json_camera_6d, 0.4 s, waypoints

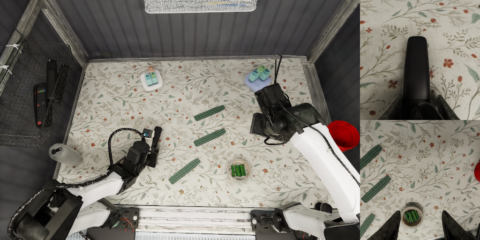R 287 29 716, 17 10 98, 95 23 -19, 55. L -118 117 896, 25 -32 91, 95 24 -18, 45. Camera 868, -6 -43 -90
{"right": {"position": [0.287, 0.029, 0.716], "rotation": [0.245, -0.967, 0.061, 0.955, 0.230, -0.188], "gripper": 0.055}, "left": {"position": [-0.118, 0.117, 0.896], "rotation": [0.160, -0.918, -0.363, 0.954, 0.238, -0.181], "gripper": 0.045}}

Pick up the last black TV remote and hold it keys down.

{"right": {"position": [0.288, 0.029, 0.716], "rotation": [0.245, -0.968, 0.061, 0.955, 0.230, -0.190], "gripper": 0.055}, "left": {"position": [-0.119, 0.116, 0.896], "rotation": [0.164, -0.917, -0.364, 0.953, 0.243, -0.182], "gripper": 0.000}}
